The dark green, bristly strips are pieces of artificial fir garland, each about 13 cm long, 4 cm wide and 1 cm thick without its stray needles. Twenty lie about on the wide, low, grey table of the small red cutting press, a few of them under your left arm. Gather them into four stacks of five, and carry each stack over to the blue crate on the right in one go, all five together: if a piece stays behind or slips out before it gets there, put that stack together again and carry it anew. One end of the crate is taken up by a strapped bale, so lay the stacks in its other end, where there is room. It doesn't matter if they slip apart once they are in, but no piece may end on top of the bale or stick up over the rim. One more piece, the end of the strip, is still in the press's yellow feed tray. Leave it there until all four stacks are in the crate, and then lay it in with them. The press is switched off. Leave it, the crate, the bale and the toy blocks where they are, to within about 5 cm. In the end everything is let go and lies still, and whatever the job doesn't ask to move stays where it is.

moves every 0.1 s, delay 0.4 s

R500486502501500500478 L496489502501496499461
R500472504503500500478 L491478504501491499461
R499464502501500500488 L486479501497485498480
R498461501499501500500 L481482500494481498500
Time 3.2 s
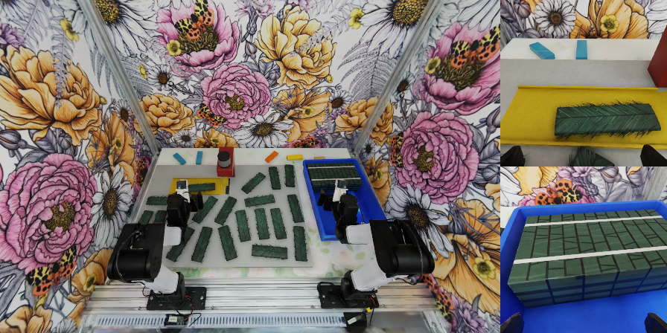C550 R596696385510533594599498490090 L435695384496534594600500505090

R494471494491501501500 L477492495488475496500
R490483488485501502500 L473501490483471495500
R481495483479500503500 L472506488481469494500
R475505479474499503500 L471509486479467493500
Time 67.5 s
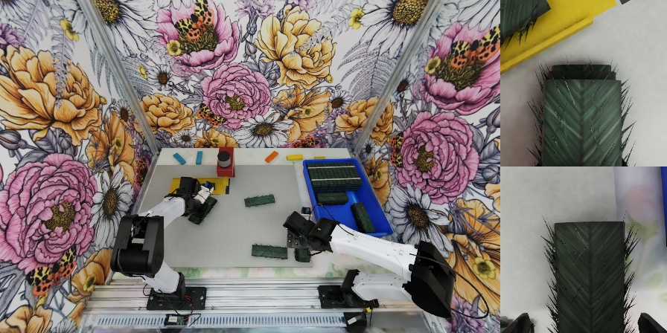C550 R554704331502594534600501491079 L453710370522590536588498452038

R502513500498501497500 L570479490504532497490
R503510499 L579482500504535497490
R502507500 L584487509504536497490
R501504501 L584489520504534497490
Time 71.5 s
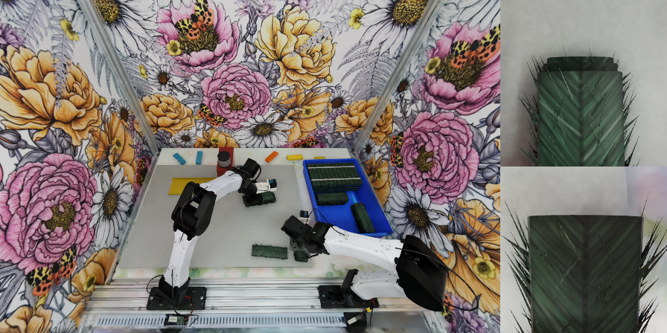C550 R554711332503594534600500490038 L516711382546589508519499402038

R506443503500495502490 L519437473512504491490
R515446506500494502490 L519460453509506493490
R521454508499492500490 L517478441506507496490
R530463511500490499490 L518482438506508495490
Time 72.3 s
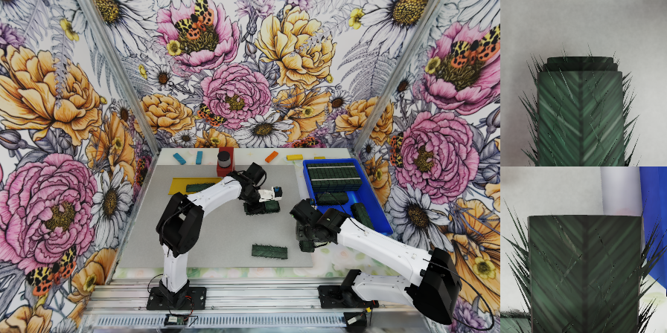C550 R558693336501594534600502493038 L518699360543590503511499401038

R537484536507486500490 L522485457506505490490
R540487538507485500490 L520483473505503490490
R543490540506485499490 L519481485505502490490
R550489542507486499490 L517488498505501491490
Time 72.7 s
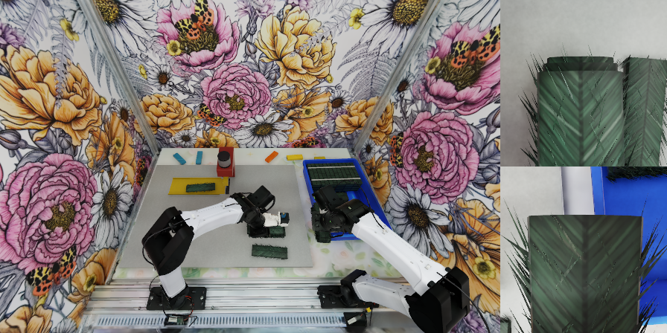C550 R572687342501594534600501495038 L522701336542591499499499400038

R554488543508487499490 L514498504504500492490
R551488540509489499490 L511504505503500494490
R546490537509491499490 L511507505502500496490
R529498518504494500490 L511501505502500496530
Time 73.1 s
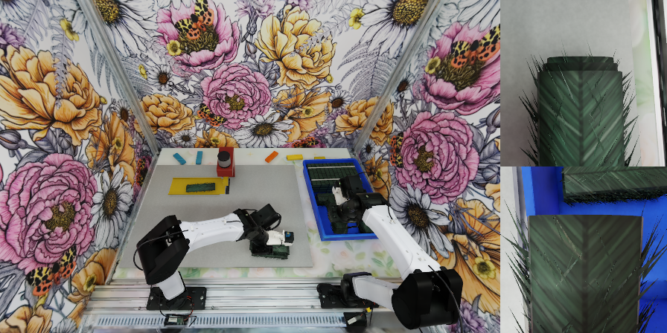C550 R589688351501595532600500499038 L524704324542591496493499400038

R517506502500496500490 L511496505502500496530
R506502498501497501490 L510475504503500495520
R502499499501497501490 L510453504504500492500
R500497501502498501490 L509440503504500492500
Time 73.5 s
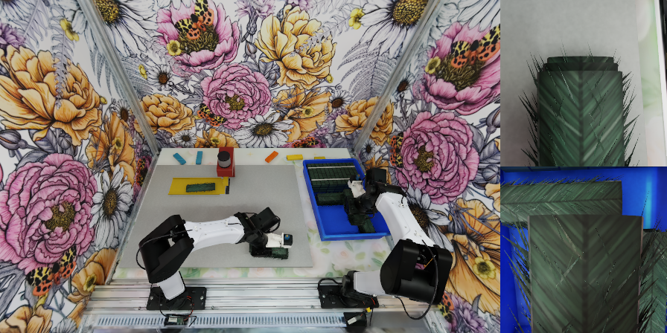C550 R607689360500595532600499501038 L523709323542591496493498400043

R499495503503498501490 L509431504504500492500
R499495503503499501490 L509431503504500492500
R499495503503499501490 L507437502503500493500
R500495503503499501490 L498456502502501494500
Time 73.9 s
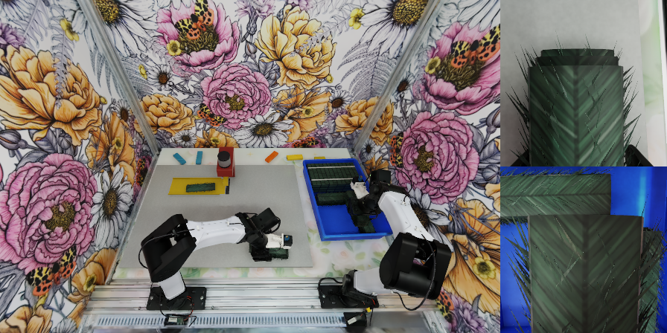C550 R610692359500595530600499503038 L523708323540591495493497400067

R500496503 L491470503502503494500
R500496502 L477480501501504495495
R500496502 L467486500500505495495
R500496501 L454486501500506495500
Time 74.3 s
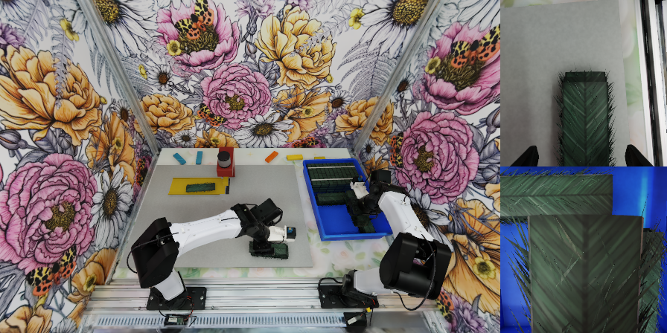C550 R610692359499595530600499504038 L524694324544590497493500400067

R501497501 L448484505501506494500
R501498500 L443482511502506493500
L441484514503507493500
L443487520504507494500
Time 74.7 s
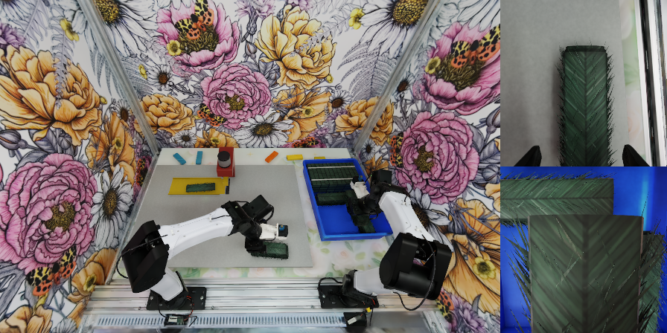C550 R610691359499595532600500505038 L515693325542591496494498400063

L445490524504507494500
L448490532504507494500
L450489539505506494500
L454490547505505495500
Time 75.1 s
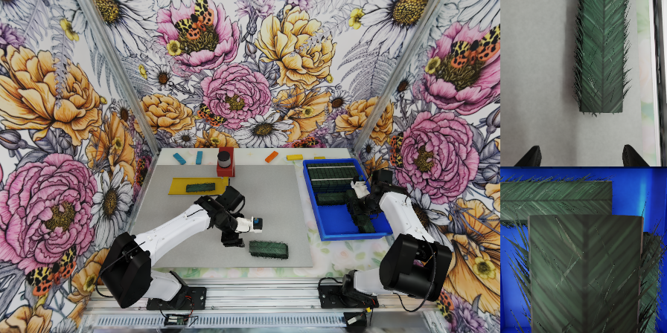C550 R610691360499595533600500504038 L494693331543590496497497400063

L456488552507505495500
L458489555506504495500
L460491557505502495500
L465493561504501495500
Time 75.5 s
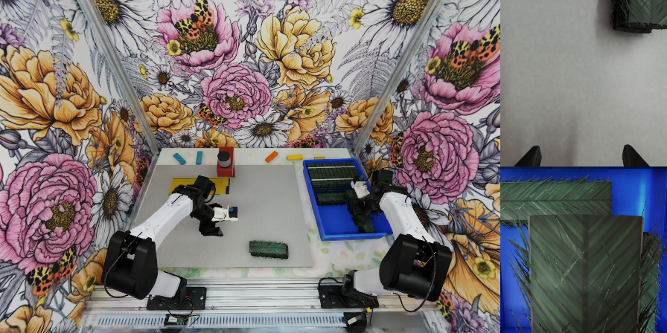C550 R610691360499595533600500504038 L474695343543590497502496400063

L469494562504501495500
L475494563503500495500
L479494561503500496500
L485494556502499496500
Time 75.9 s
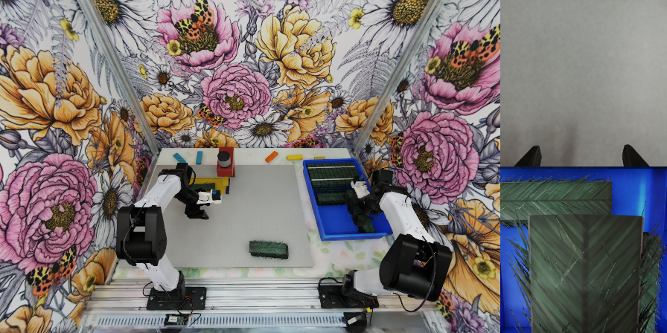C550 R610691360499595533600500504038 L457697361544590499505496400063

L488494552502499496500
L493493542502499496500
L495493534502499496500
L498496520501500496500
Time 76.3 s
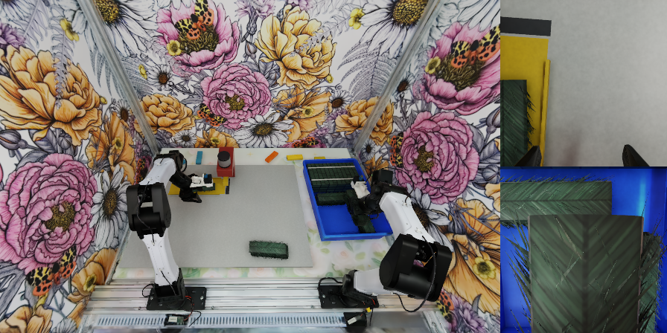C550 R610691360499595533600500504038 L447701383544590501508497400063

L499499513500500497500
L501496506500500497500
L501492504501500497500
L501487504502500497500
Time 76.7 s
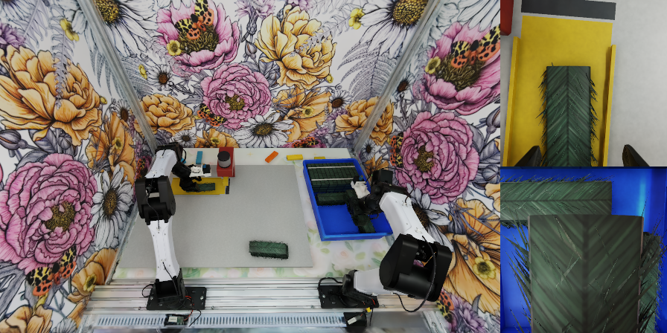C550 R610691360499594533600500504038 L443704398544590503509498400063

L501485504503500497500
L501486504503500497500
L501487504503500497500
L501488504503500497500
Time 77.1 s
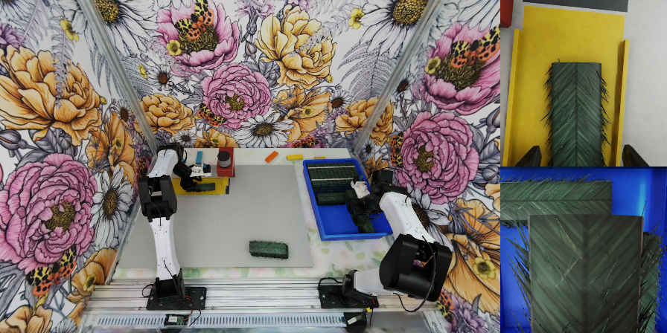C550 R610691360499594533600500504038 L443707399544590500509496401063

L502490503502501498500
L502494501
L502496500
hold
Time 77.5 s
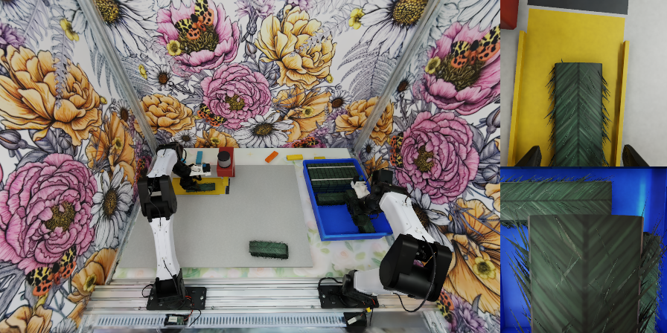C550 R610691360499594533600500504038 L443705399544590501510497401063

hold
hold
hold
R501505505502500499490
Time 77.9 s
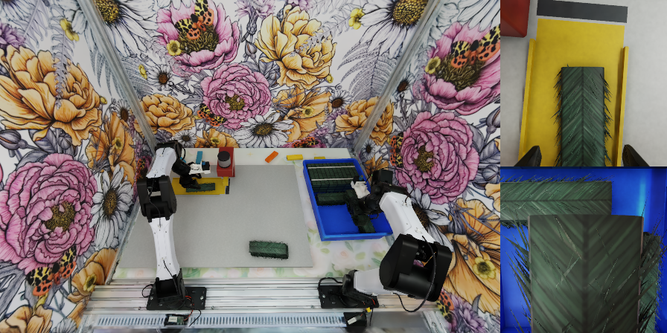C550 R610691360499594533600500504038 L443703400546589502509498400063

R503510510505500498490
R503524511506500498490
R503534510505500498490
R502540507503500499490
R502542507
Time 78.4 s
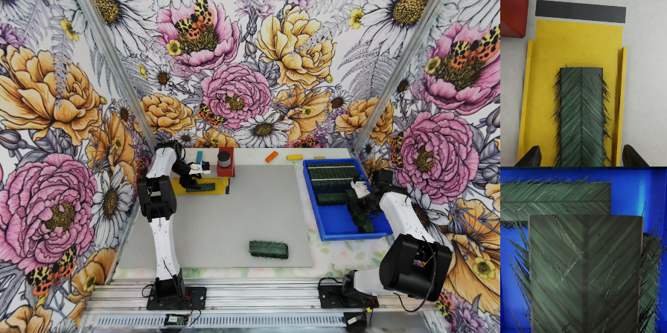C550 R610691360499594534600499504038 L443703400546589502509498400063

R502539506501500500490
R501534504500500500490
R501525504
R501521503500500500490
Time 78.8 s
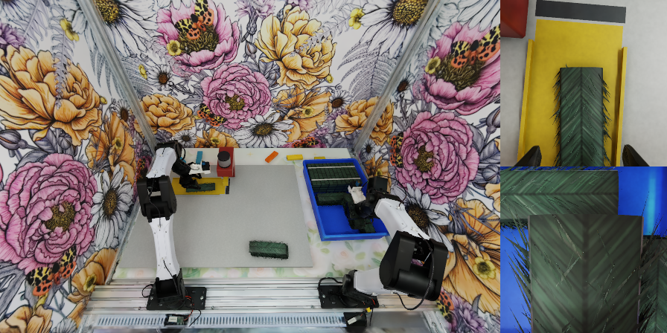C550 R610701360500593536600498505038 L443703400546589502509498400063

R500517501
R500515500
R499512498498500501514
R499510497497500501512
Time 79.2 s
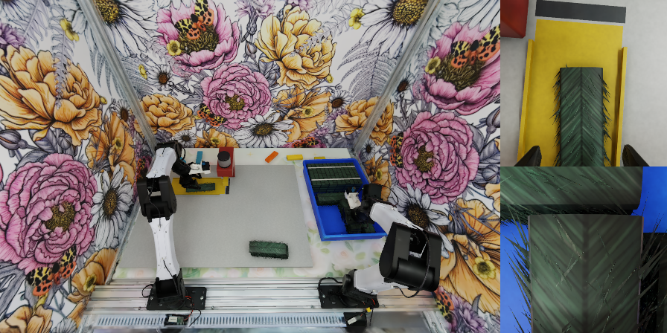C550 R610710360500593536600498505038 L443703400546589502509498400063

R499497499498500501509
R500483500
R499471496498500501506
R498462493497500501506
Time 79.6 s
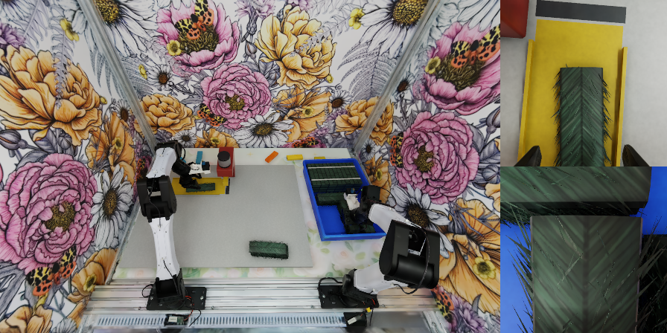C550 R610712361500593536600498505045 L443703400546589502509498400063

R496455491497500501500
R496452490497500501500
R491465491497497501500
R487479491497494501500
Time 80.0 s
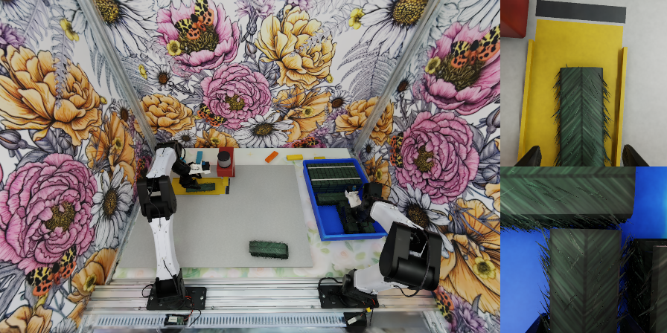C550 R611707361500593537600498505053 L443703400546589502509498400062

R473490484495488502525
R461491480495482503525
R445488473495475503514
R436489466495471503500
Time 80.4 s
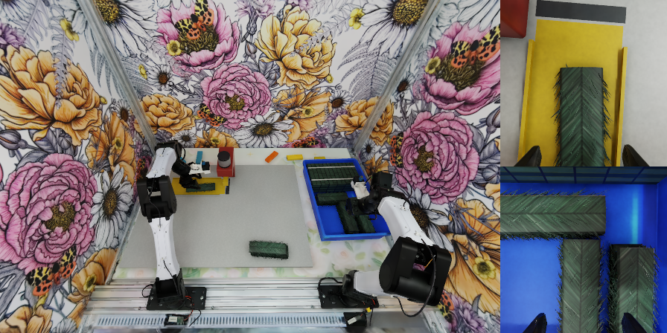C550 R611691362501592540600496505055 L443703400546589502509498400062

R430496461494468502500
R429504458493468502500
R431509459493469501500
R433509463494471500500
